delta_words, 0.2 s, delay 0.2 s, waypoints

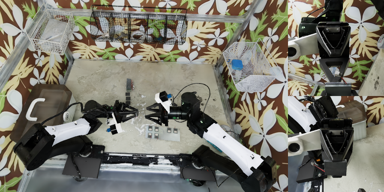R 31 639 304, -98 19 9, 14 27 95, 43. L -29 652 312, 98 -16 -9, 13 95 -27, 22. Camera 926, 1 85 52, 100 -2 0

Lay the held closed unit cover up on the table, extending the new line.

R left 28 down 1 away 4 cw 1 tipleft 3 open 1 L right 0 tipaway 0 close 14
